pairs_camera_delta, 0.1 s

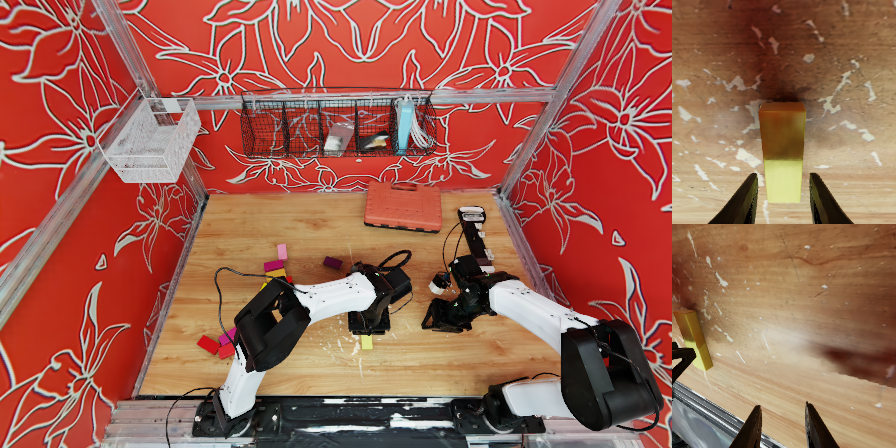R 250 271 823, -44 58 68, 90 29 34, 33. L 83 288 838, 2 64 76, 100 -2 -1, 35. Camera 869, -2 -63 -78

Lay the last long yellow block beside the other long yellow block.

R: position x=+0 y=+0 z=+0 grip=-1 | L: position x=-19 y=-33 z=-29 rotation rx=+0.8 ry=+0.8 rz=-0.2 grip=-1
